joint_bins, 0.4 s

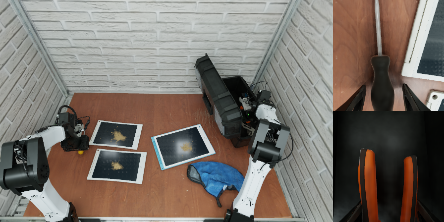R joints -22 133 106 -36 -16 -30, 532 -471 44, 51 8 -86, 19 -98 3, 70. L joints 11 102 59 -33 1 6, 351 366 19, 25 3 -97, 8 -100 0, 54. Camera -122 -52 885, 63 0 -77, 0 -100 1

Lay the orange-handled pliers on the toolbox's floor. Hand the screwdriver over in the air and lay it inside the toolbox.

128 128 126 129 128 127 79 128 129 130 126 128 128 122
